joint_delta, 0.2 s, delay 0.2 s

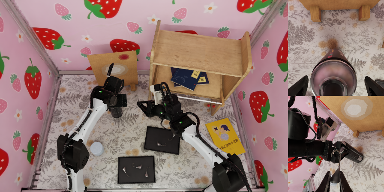R joints 30 97 71 4 -29 38, 397 14 263, 47 83 -31, 46 -53 -72, 18. L joints -22 119 111 -62 -9 -24, 454 156 165, 36 2 -93, 8 -100 1, 95. Camera 0 0 1085, 47 0 -88, -1 -100 0

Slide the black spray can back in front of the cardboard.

R500500500500500500482 L507532495518501501501
